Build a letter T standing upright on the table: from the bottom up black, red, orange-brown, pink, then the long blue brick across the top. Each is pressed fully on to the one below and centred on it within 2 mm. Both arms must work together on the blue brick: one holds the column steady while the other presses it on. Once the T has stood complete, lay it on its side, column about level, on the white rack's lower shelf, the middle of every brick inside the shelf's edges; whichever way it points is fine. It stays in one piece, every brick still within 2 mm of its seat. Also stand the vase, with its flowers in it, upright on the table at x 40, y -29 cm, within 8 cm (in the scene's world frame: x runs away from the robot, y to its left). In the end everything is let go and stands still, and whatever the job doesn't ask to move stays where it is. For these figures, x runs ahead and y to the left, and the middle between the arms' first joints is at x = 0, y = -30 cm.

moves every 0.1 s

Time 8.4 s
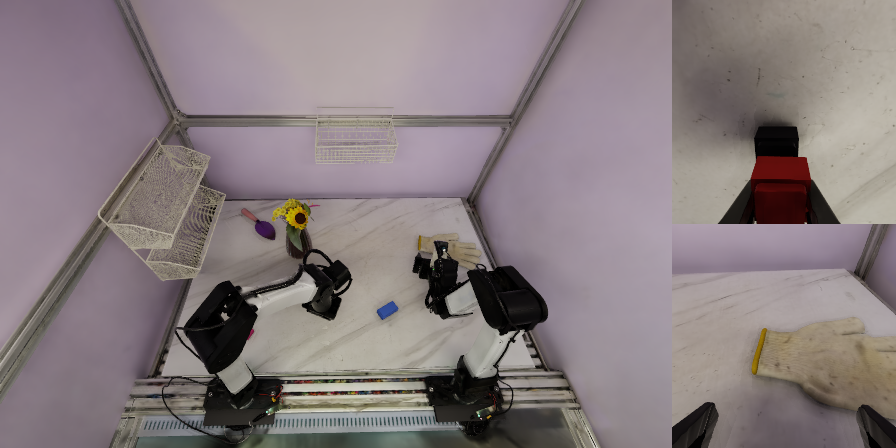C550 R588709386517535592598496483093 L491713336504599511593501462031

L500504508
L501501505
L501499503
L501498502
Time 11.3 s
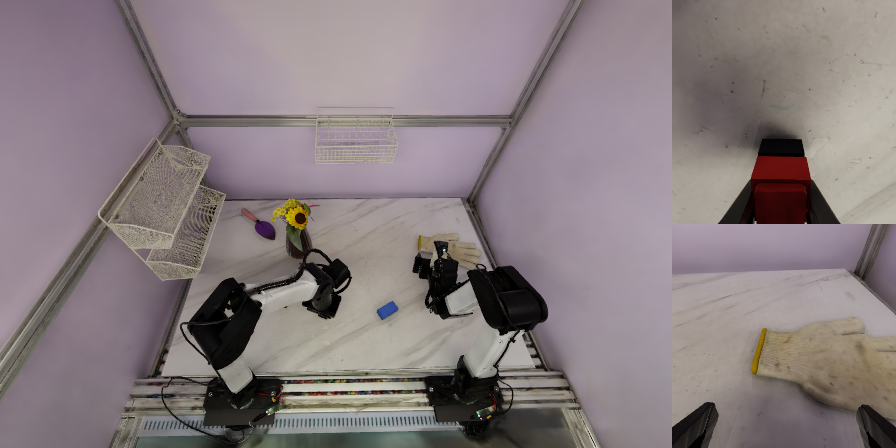C550 R588709386517535592598496483093 L491715338504599511593500463031

L498510498497500503490
L497512498497500504490
L497512497497500504490
L496512496497500504490
L496512496497500504490
L496512496497500504490
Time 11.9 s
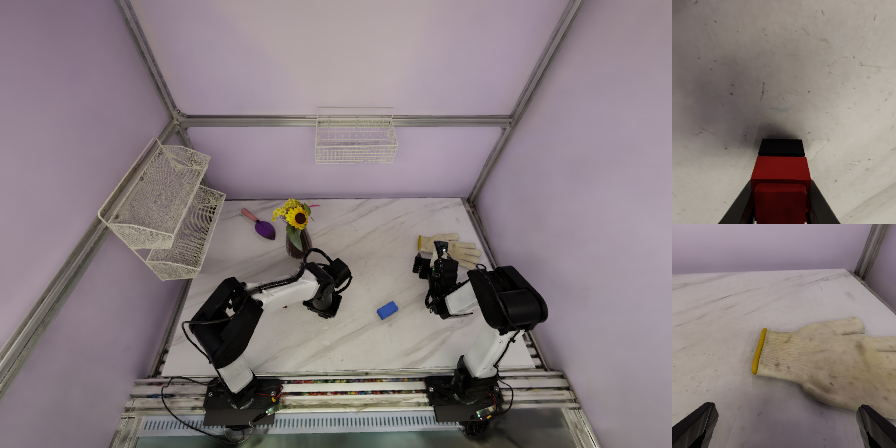C550 R588709386517535592598496483093 L491715338504599511593501463031

L496512496497500504490
L496512496497500503490
L496512496497500503490
L496512496497500503490
L496512496497500503490
L496512496497500503490
L496512496497500503490
L496512496497500503490
L496512496497500503490
L496512496497500503490
L496512496497500503490
L498503498500500500490
L500494500502500498490
L500494500
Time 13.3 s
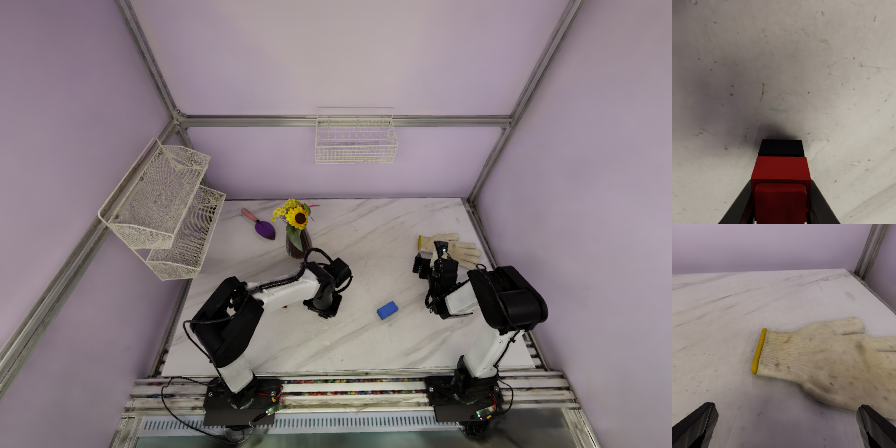C550 R588709386517535592598496483093 L491714338503599511593501463031

L499495499
L499496498
L498496497
L498496497
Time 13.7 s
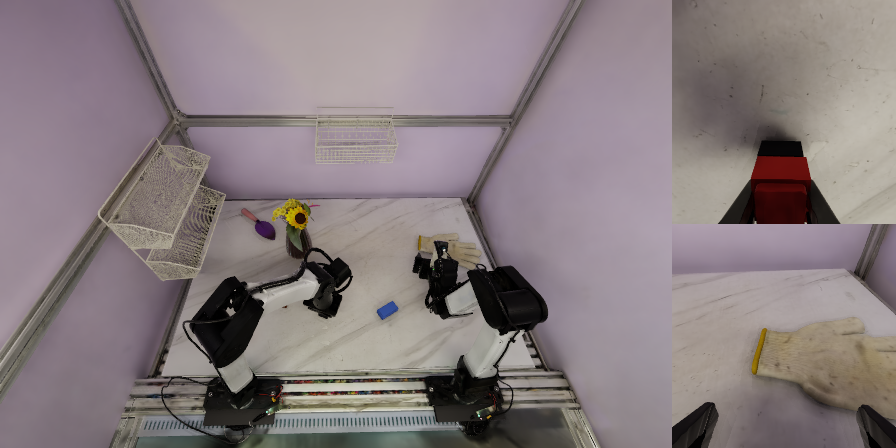C550 R588709386517535592598496483093 L491714338504599511593500463031

L498496497
L498496497
L498496497
L499496498
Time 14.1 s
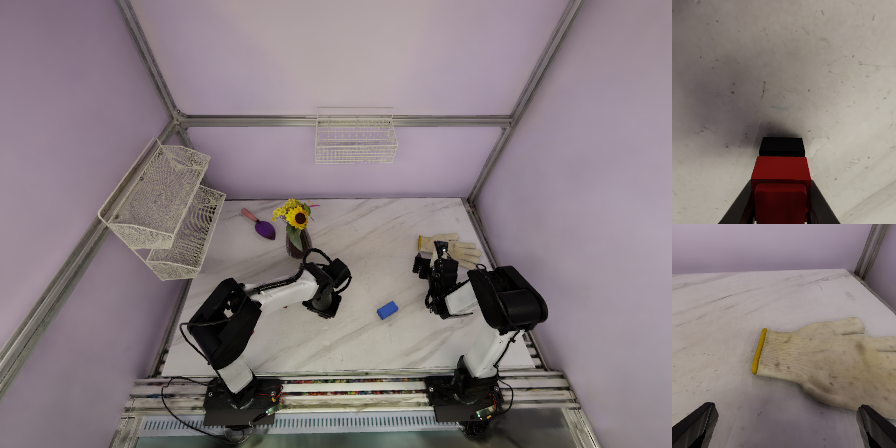C550 R588709386517535592598496483093 L491714338504599512593500463031

L500497499
hold
hold
hold
L499504498499499502490
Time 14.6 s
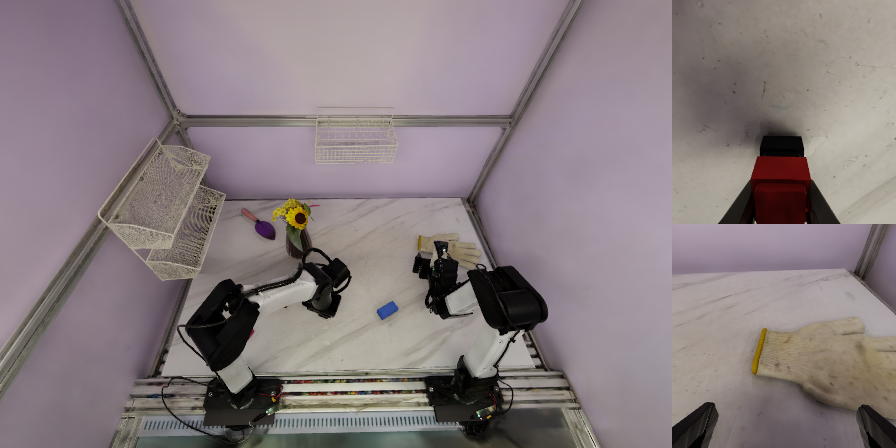C550 R588709386517535592598496483093 L491713338505599512593500464031

L498507498498500503490
L498507498498500503490
L497508498498500503490
L497509498497500503490
L497510498497500503490
L497510498497500503490
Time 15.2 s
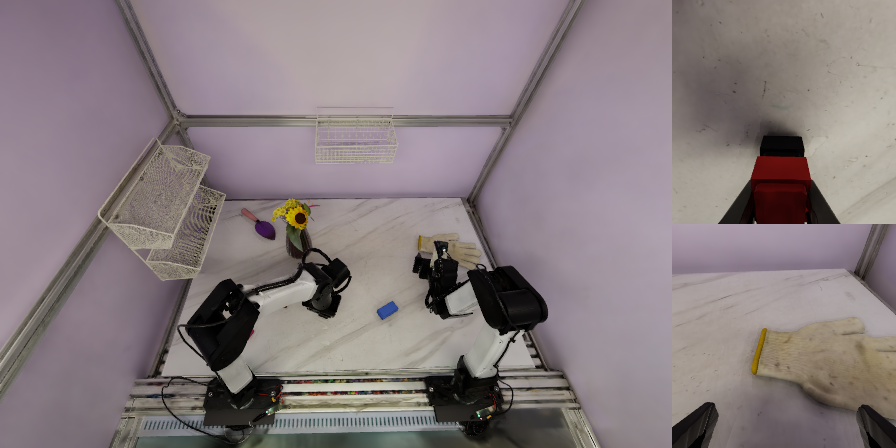C550 R588709386517535592598496483093 L491714338505599512593500464031

L498511498497500504490
L498511498497500504490
L498512499496500504490
L498512499496500504490
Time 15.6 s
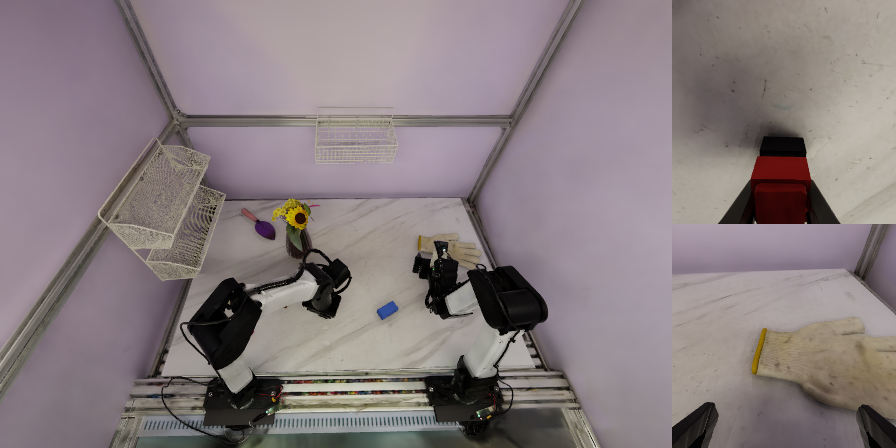C550 R588709386517535592598496483093 L491715338504599511593500464031

L498512499496500504490
L499512498496500504490
L498512497496500504490
L498512498497500504490
L498512498497500504490
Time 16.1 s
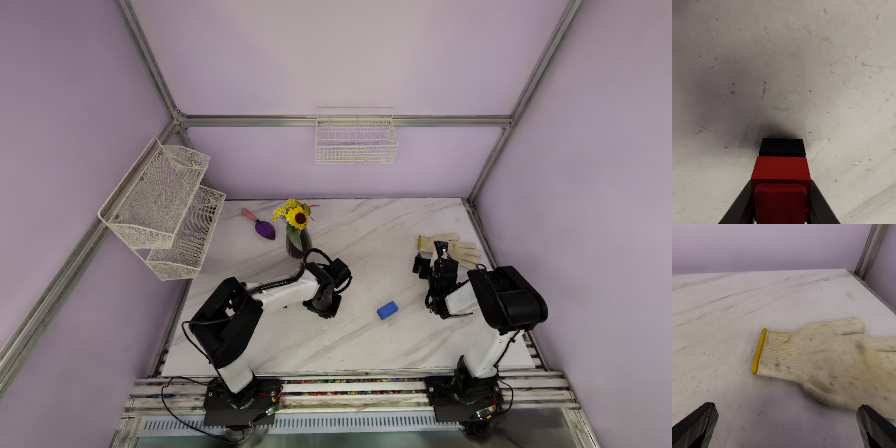C550 R588709386517535592598496483093 L491715338503599511593501464031

L498512498497500504490
L497511498497500503490
L497508498498500503490
L497508498498500503490
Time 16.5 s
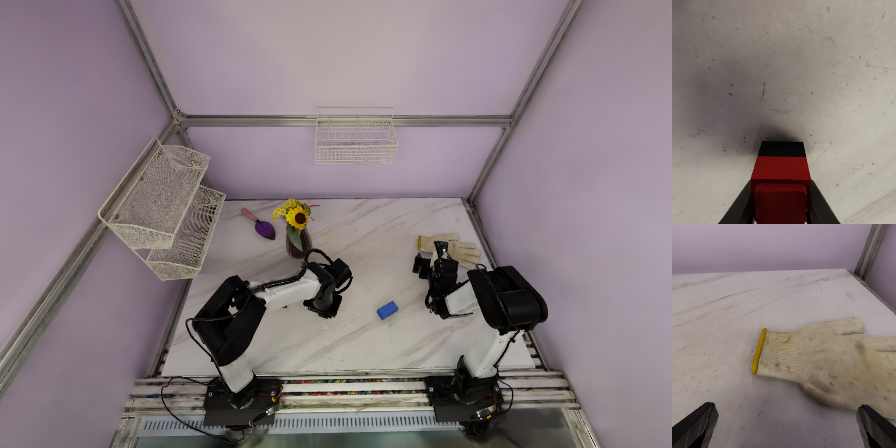C550 R588709386517535592598496483093 L491716338502599510593501464031

L497508497498500503490
L497508498498500502490
L497508498
L497508498
L497508497
L497508497498500502490
L498507497
L497508497498500502490
L498508497498500502521
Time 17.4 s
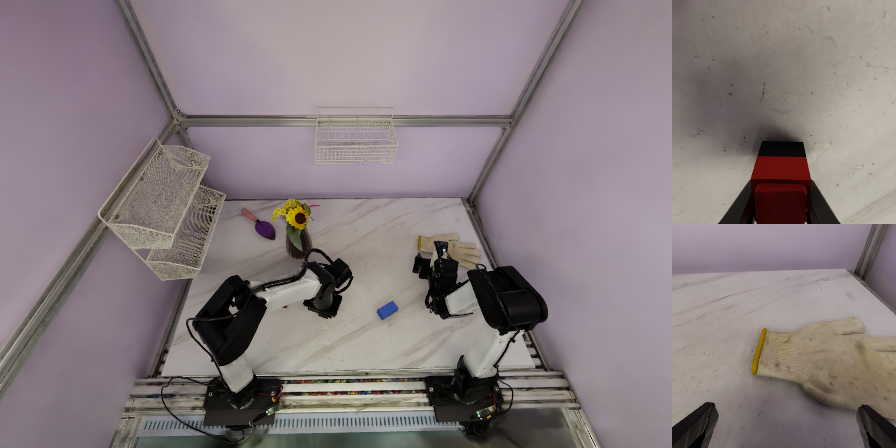C550 R588709386517535592598496483093 L491716338502600509593501464033

L497508497498500502521
L498506498498500502516
L500498500
L503493503
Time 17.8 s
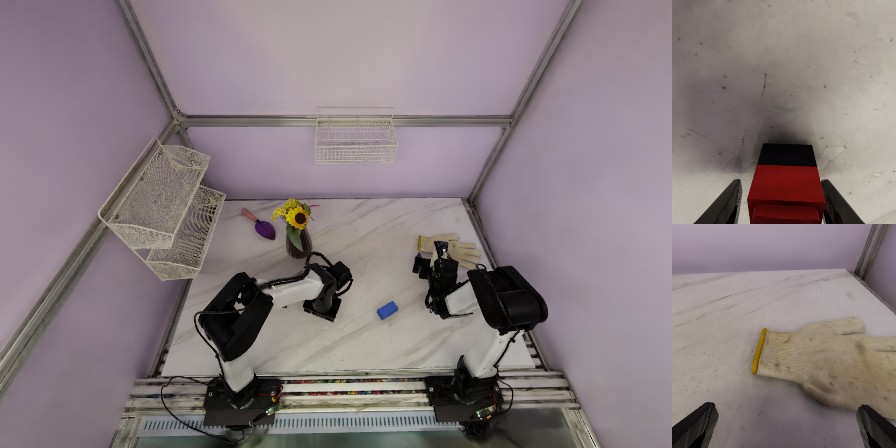C550 R588709386517535592598496483093 L490719337499600506593503465051

L503493502
L502483502
L502473502
L503463503
L503458502
L481462503501498499506
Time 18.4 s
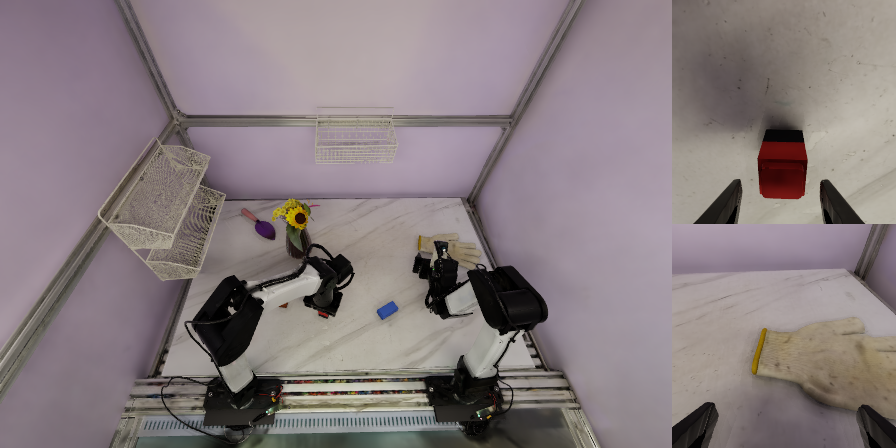C550 R588709386517535592598496483093 L491710338501600508594502465052

L460467504501495500506
L434483507500493500500
L420500509500492500500
L426517507499494500500
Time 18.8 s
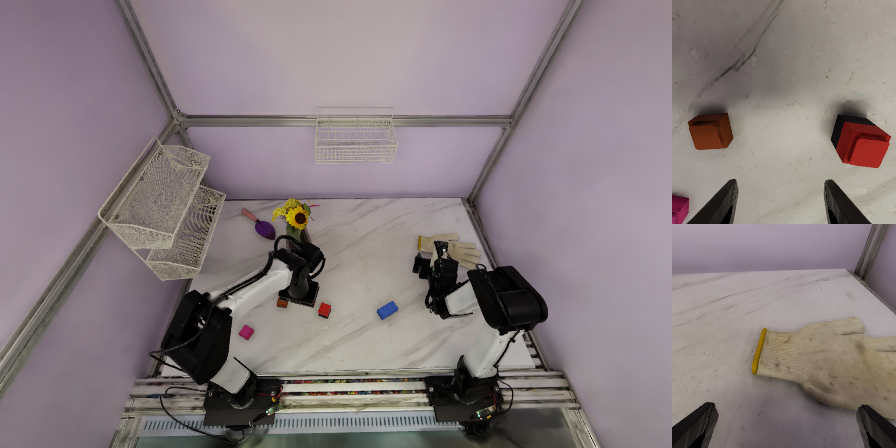C550 R588709386517535592598496483093 L470705341500600509598502478056

L442523508500496499500
L465521511503498497500
L478518514505499497500
L491509512505501497500
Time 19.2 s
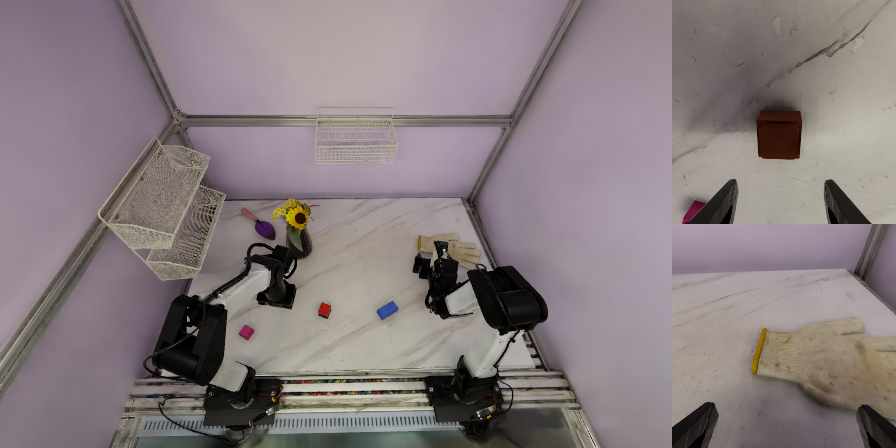C550 R588709386517535592598496483093 L455712342498600508599503486056

L499503510505502497500
L502500507503503497500
L502500504502502498500
L501500502
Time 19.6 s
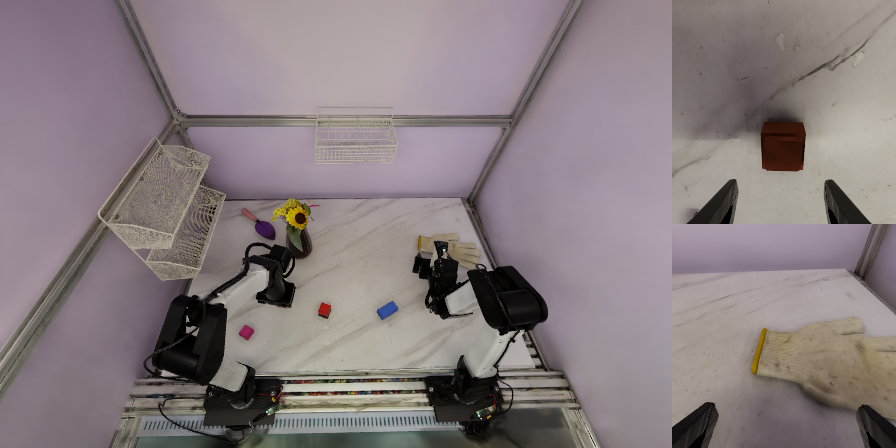C550 R588709386517535592598496483093 L455713344500599510599502485056

hold
hold
hold
hold
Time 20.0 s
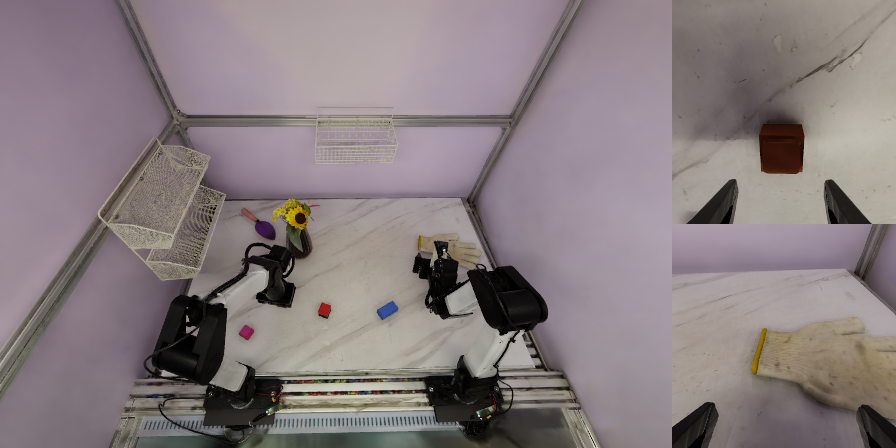C550 R588709386517535592598496483093 L456713344501599511599501484056

hold
hold
hold
hold
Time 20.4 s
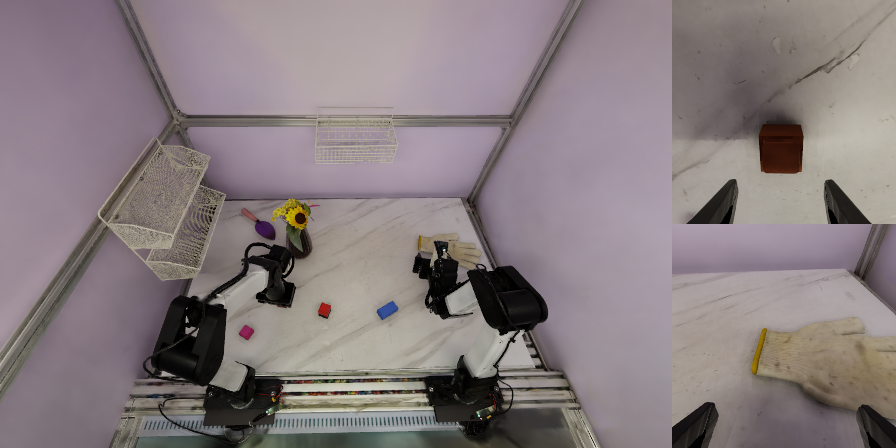C550 R588709386517535592598496483093 L456713345501599511599501484056

hold
L500503504
L501506508
L501514508
L501521507
L501522506
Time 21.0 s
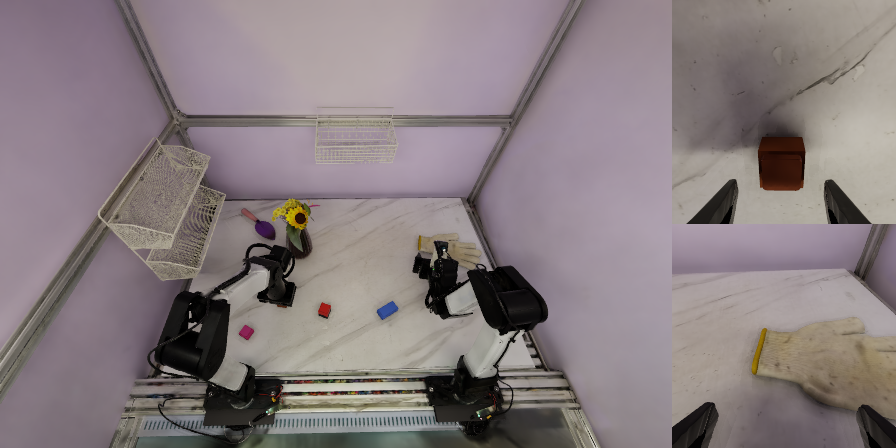C550 R588709386517535592598496483093 L456716346501599512599501484056

L501520504
L501514505
L501510504
L501507502
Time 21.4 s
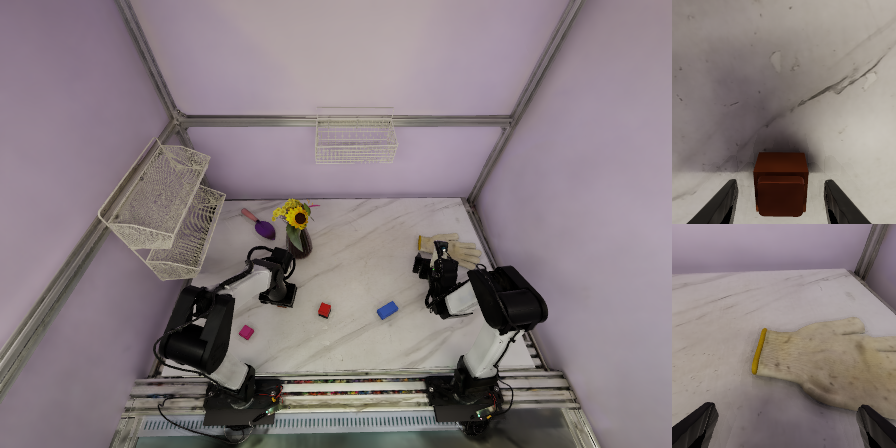C550 R588709386517535592598496483093 L456719347502599513599501484056

L500506500
L500506499
L500506498
L500505499
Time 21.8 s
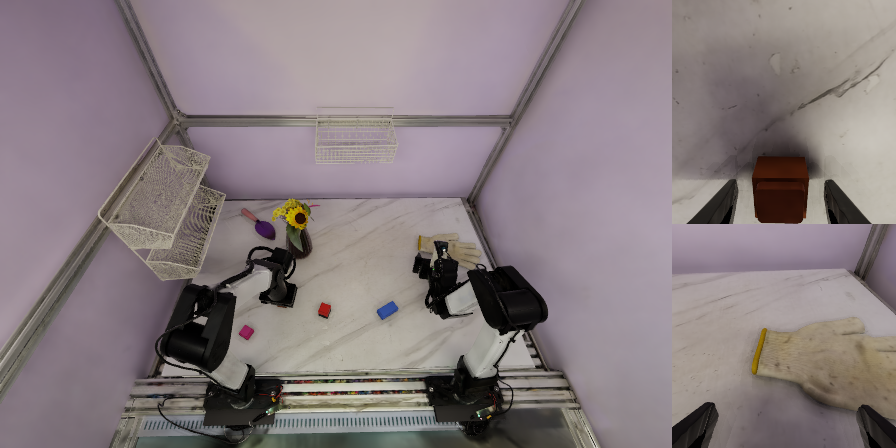C550 R588709386517535592598496483093 L456720347501599512599501484056

L500503499
hold
L500500500500500500487
L500500500500500500487
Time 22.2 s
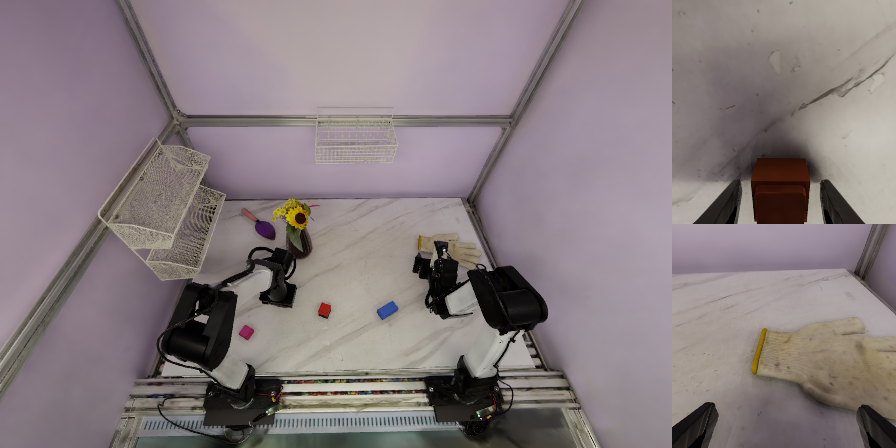C550 R588709386517535592598496483093 L456720347501599511599501484048

L500500500500500500493
hold
hold
hold
L500500500500500500473
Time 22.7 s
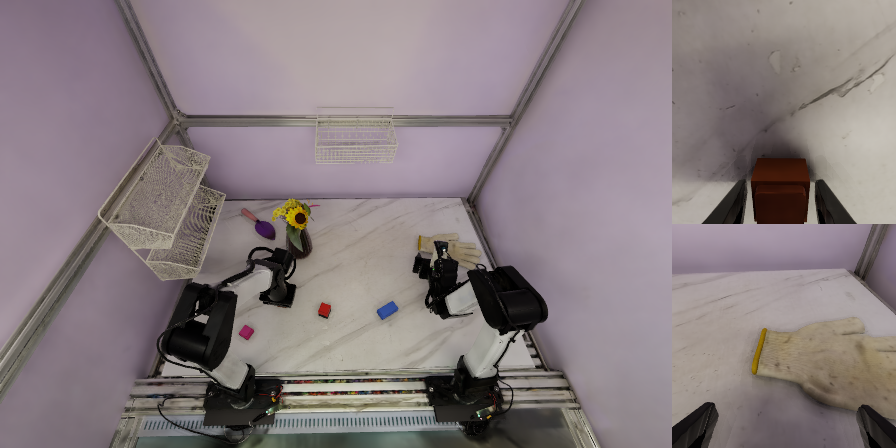C550 R588709386517535592598496483093 L456720347501599511599501484038

L500500500500500500473
L500500500500500500486
L500500500500500500488
L500500500500500500488
L500500500500500500488
L500493500
L500485500
L511473497500502500490
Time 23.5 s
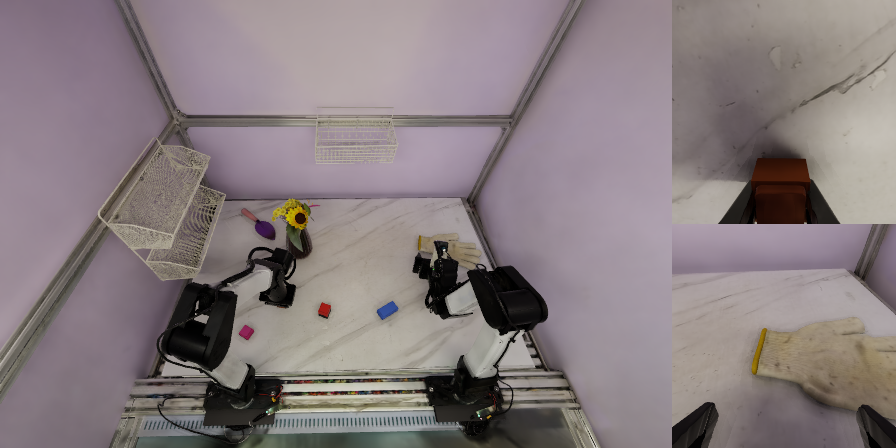C550 R588709386517535592598496483093 L456720346501600510599501484031

L522461495501504499490
L541452492502506499490
L553450486502506499490
L560459480500505500490
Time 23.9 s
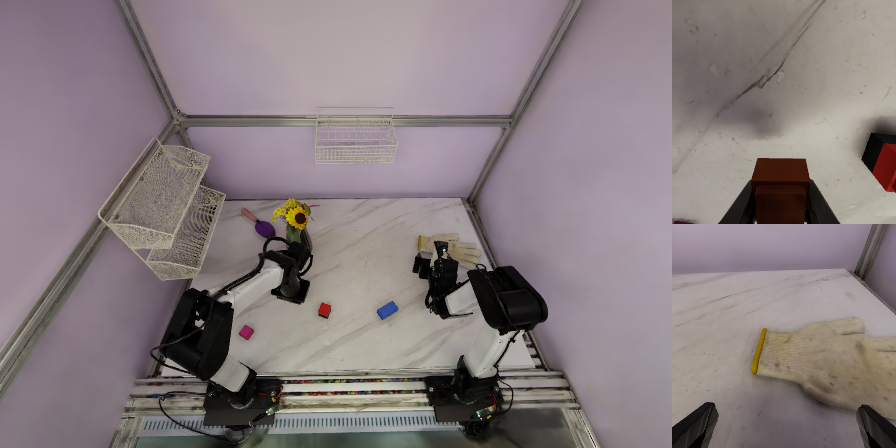C550 R588709386517535592598496483093 L471707345504599512596500473031

L560468476499503501490
L552481476498501502490
L545493478498500503490
L533502482499500503490
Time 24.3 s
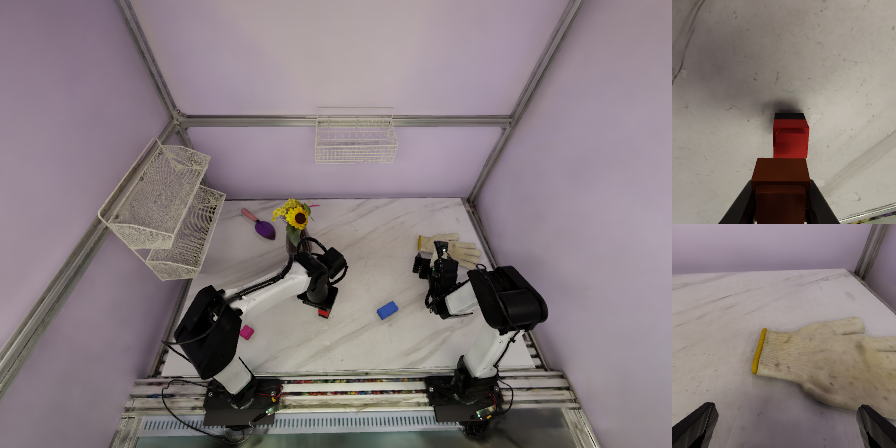C550 R588709386517535592598496483093 L490703337505599510593499464031

L526503487500500502490
L511505498
L501506509503497500490
L496506513503497500490
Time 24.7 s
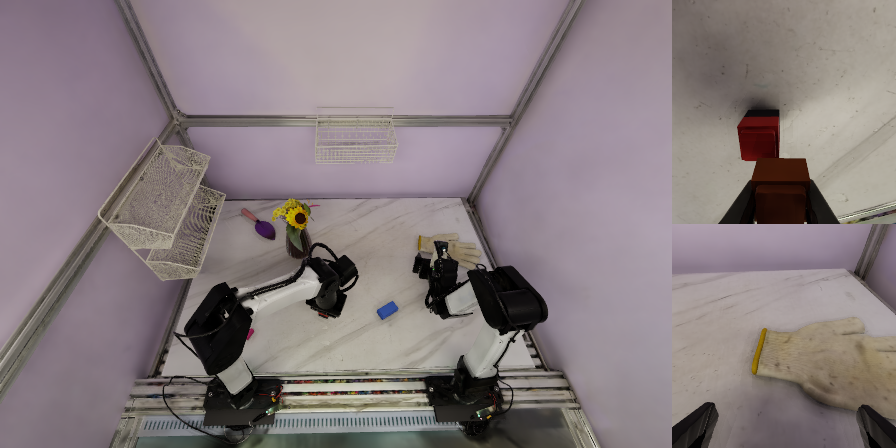C550 R588709386517535592598496483093 L494705334504599509593499463031

L493508512503497501490
L494506508
L496504505
L497501504
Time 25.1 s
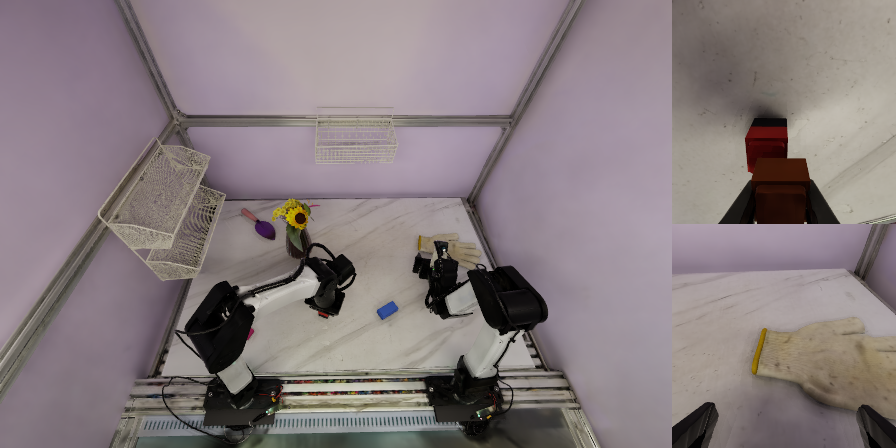C550 R588709386517535592598496483093 L493707336505599510594499465031

L497501503
L497501503
L496500503
L497500502
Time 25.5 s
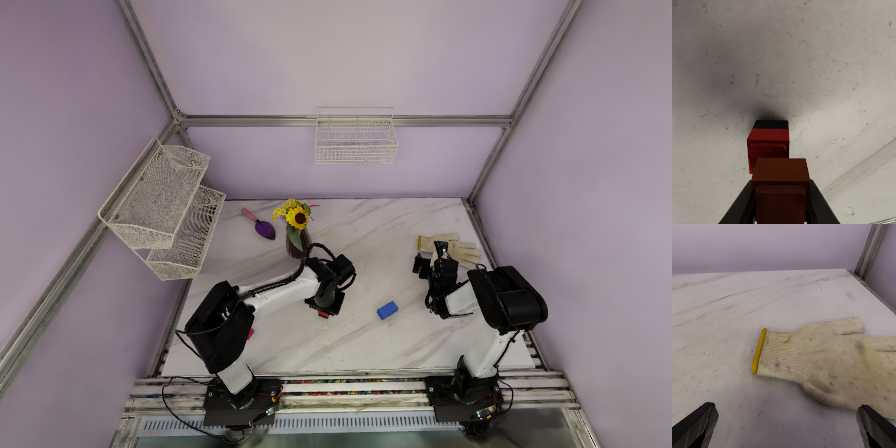C550 R588709386517535592598496483093 L493707337504599511594500465031

L498500502
L498500501
hold
hold
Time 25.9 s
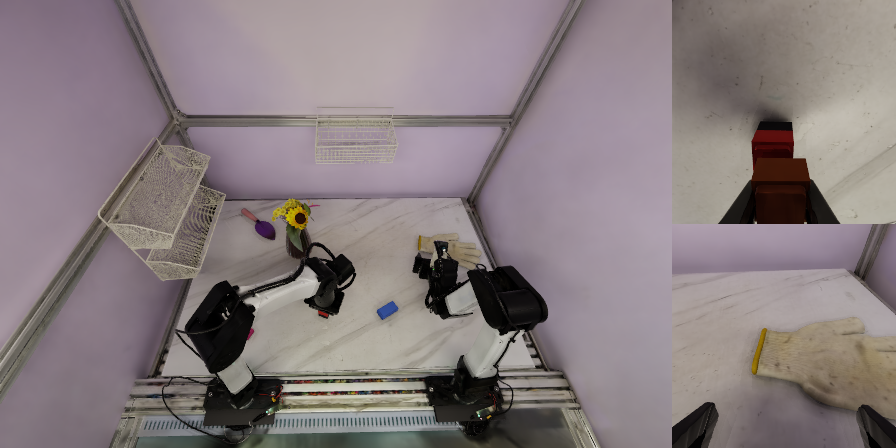C550 R588709386517535592598496483093 L493707337503599512594501465031

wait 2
L498502501
L497503503500501499490
L496505504
L498505504
L501502503
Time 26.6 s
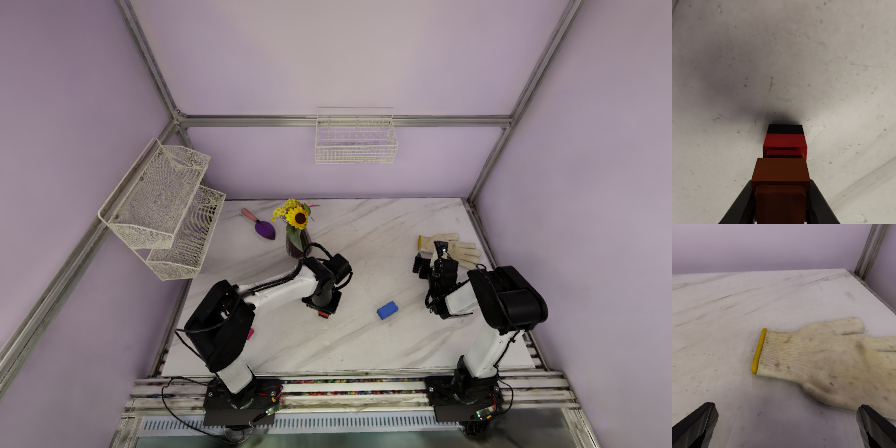C550 R588709386517535592598496483093 L491708338502599511594502465031

L503501502
L503501500
L503501500
L502500500
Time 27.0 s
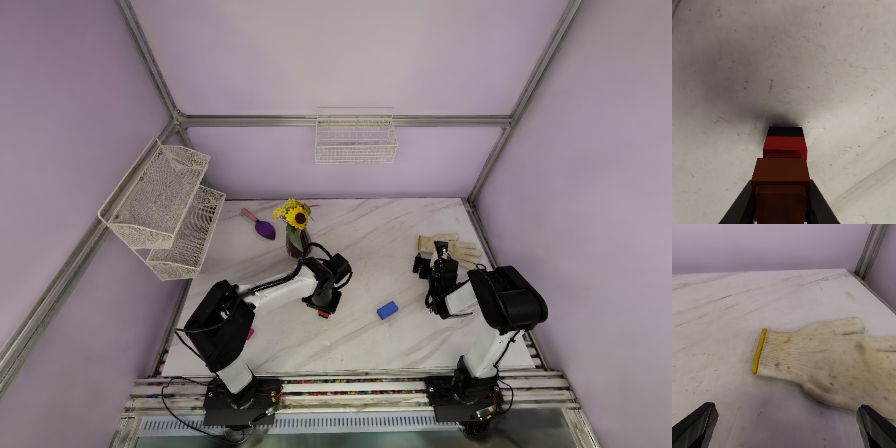C550 R588709386517535592598496483093 L491709338503599512593501464031

L503500500
L503500499
L502500499
hold
hold
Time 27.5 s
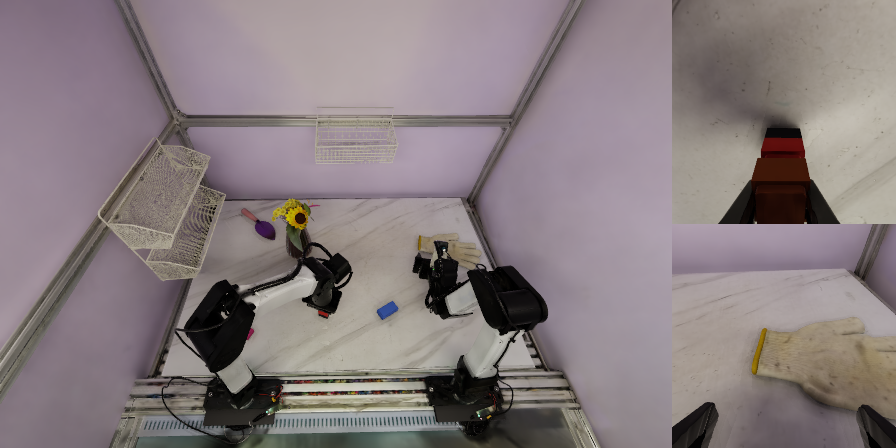C550 R588709386517535592598496483093 L491709339504599512593501464031

hold
hold
hold
L500503499
L499506499499500501490
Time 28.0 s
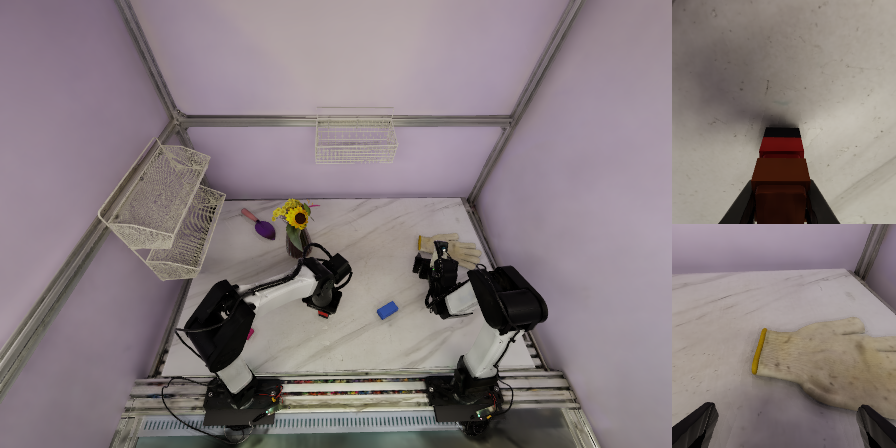C550 R588709386517535592598496483093 L491709338504599511593500464031

L500505499
L500504500
L500505500499500502490
L500505500
L500505500
L500507501
L501508501498500502490
L500510500497500503490
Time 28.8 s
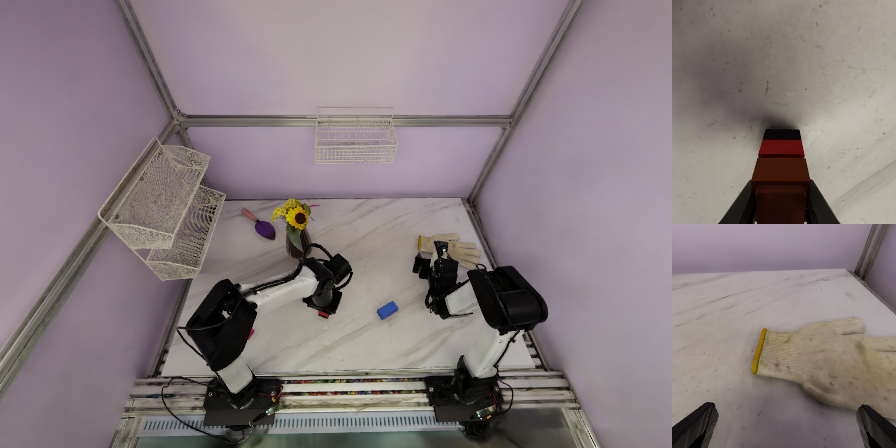C550 R588709386517535592598496483093 L491710338503599511593501464031

L499511499497500503490
L499509499497500503490
L499508499498500502490
L499508499498500502490
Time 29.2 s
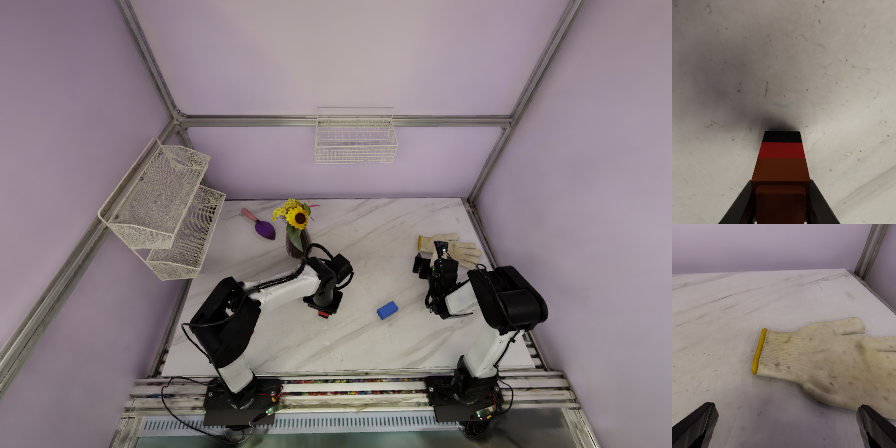C550 R588709386517535592598496483093 L491711339502600510593501464031

L499508498
L499508498
L499508498
L499508498
L499508498
L499508498
L499508498
L499508499
L499508498
L499508498
L499508499
L499508498
L499508498498500502522
L499508498498500502522
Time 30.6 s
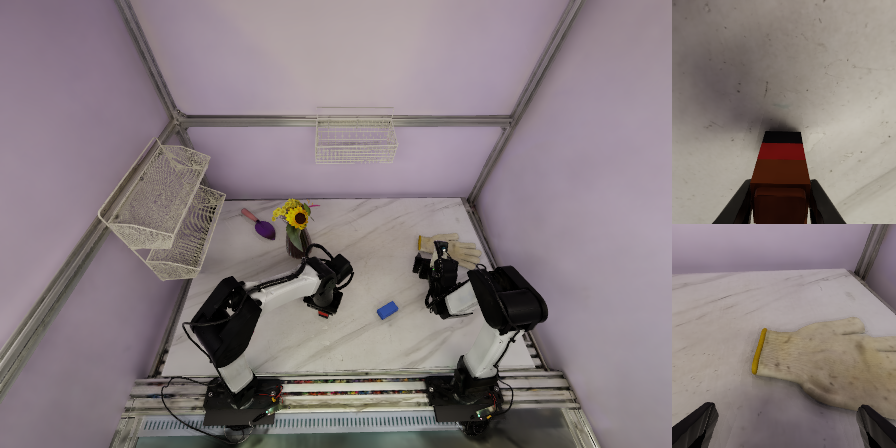C550 R588709386517535592598496483093 L491712338501600509593502464043

L499507499498500502515
hold
L501494501
L501494501
L501484501
L501474500
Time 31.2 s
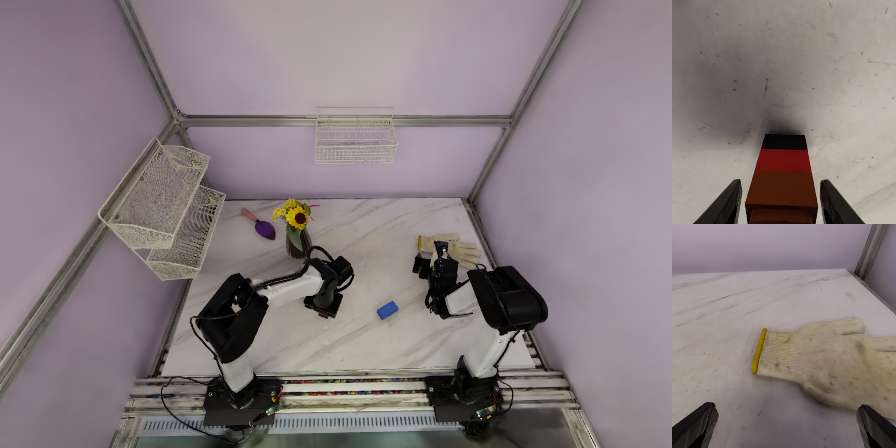C550 R588709386517535592598496483093 L491714338499600506593503464051

L502463501
L501457501
L480468493501501499505
L457482485500502499505
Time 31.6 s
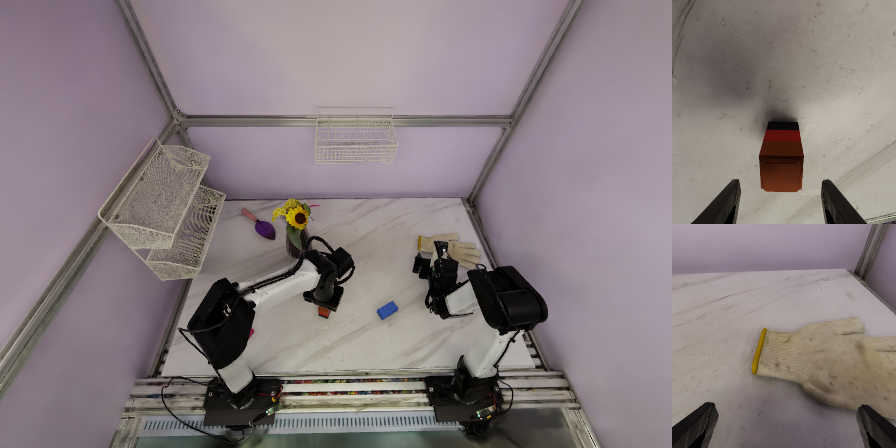C550 R588709386517535592598496483093 L490704338502600509593502464054

L432495476499503500500
L420501473500504501500
L419505473501507500500
L421507474501509499500
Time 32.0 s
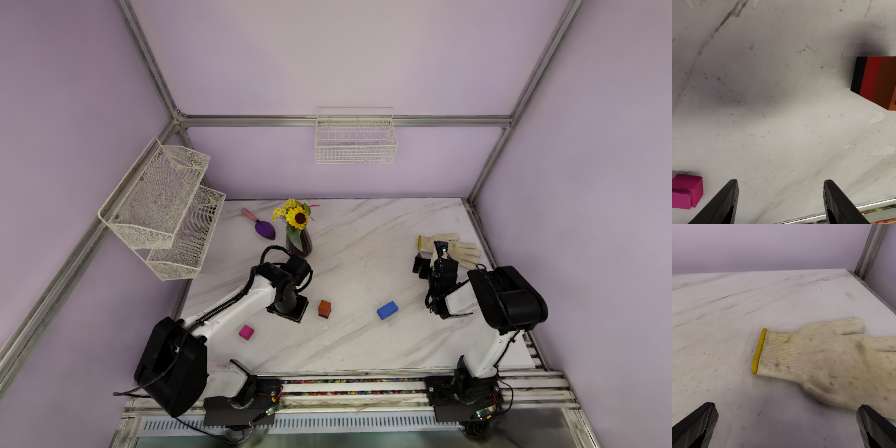C550 R588709386517535592598496483093 L463704330502600509594501466055

L424510476501511499500
L427514475500513499500
L439516478500515499500
L450517481500517499500
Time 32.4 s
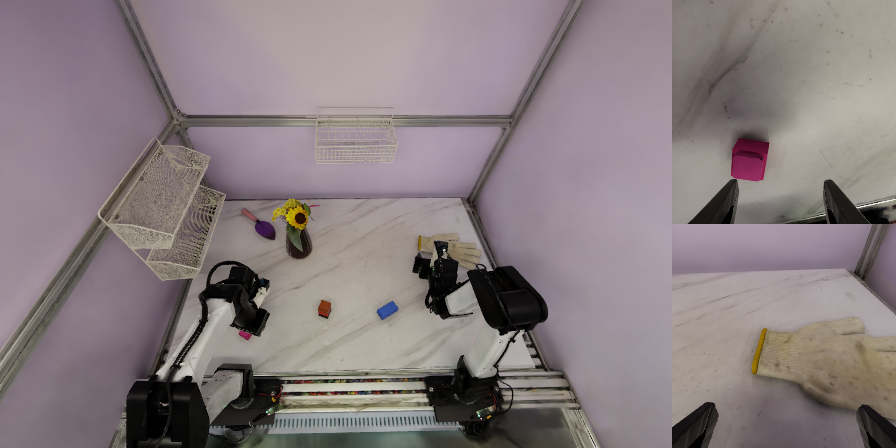C550 R588709386517535592598496483093 L437708322503599510594501467055

L467515487500518498500
L476514492502517498500
L489508498503514498500
L497504501503511498500
